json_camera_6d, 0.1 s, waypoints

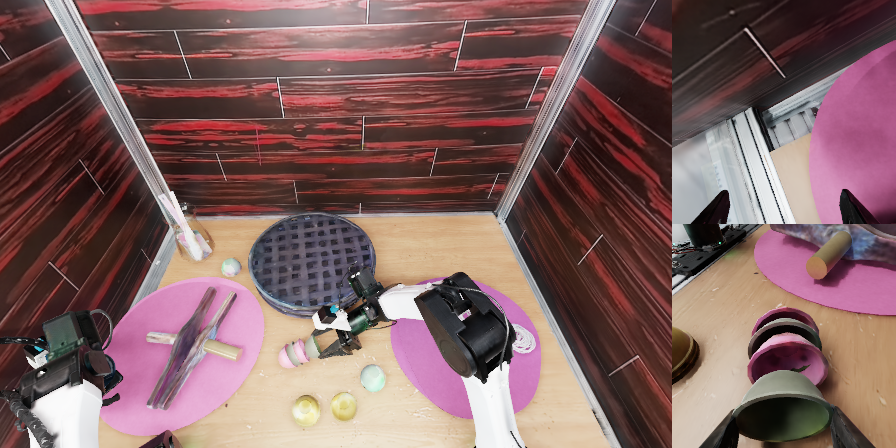R -40 295 781, -84 54 9, -33 -63 71, 58. L -487 327 590, -63 54 56, 40 -40 83, 69. Camera 796, -3 -70 -71
{"right": {"position": [-0.040, 0.295, 0.781], "rotation": [-0.438, -0.563, -0.701, -0.329, -0.626, 0.707], "gripper": 0.058}, "left": {"position": [-0.487, 0.327, 0.590], "rotation": [-0.670, -0.741, -0.041, 0.395, -0.404, 0.825], "gripper": 0.069}}

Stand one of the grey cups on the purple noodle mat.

{"right": {"position": [-0.038, 0.258, 0.746], "rotation": [-0.417, -0.534, -0.735, -0.331, -0.664, 0.670], "gripper": 0.056}, "left": {"position": [-0.488, 0.327, 0.590], "rotation": [-0.672, -0.739, -0.046, 0.390, -0.406, 0.826], "gripper": 0.070}}
